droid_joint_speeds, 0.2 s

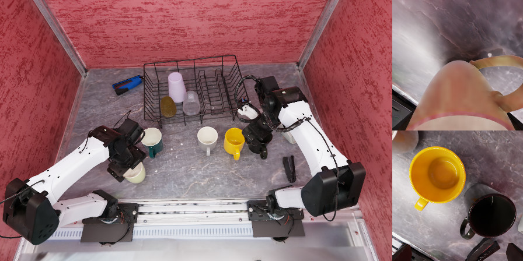R joints 13 76 72 -76 -4 -28, 235 -239 177, 14 9 -99, 65 -76 2, 94. L joints -29 66 46 -69 0 -79, 144 223 89, 0 0 -100, 76 -65 0, 84. Camera -159 -29 889, 50 1 -87, -2 -100 -2

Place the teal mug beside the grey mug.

[0.01, 0.00, 0.01, -0.02, 0.02, 0.00, 0.00, 0.01, 0.00, 0.01, 0.00, -0.01, 0.01, 0.30]
